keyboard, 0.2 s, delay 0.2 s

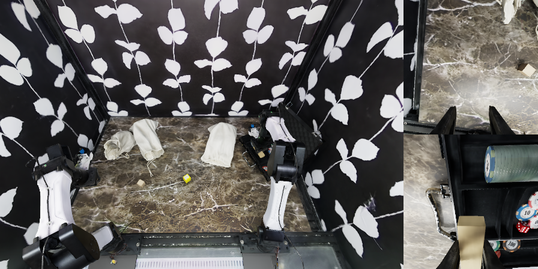R 315 796 540, 4 100 -2, 94 -3 35, 24. L -449 704 327, -5 95 32, 99 0 15, 40. Camera 877, 1 77 63, 100 -1 0

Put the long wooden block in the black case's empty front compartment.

R> d6 f4 w2 x6
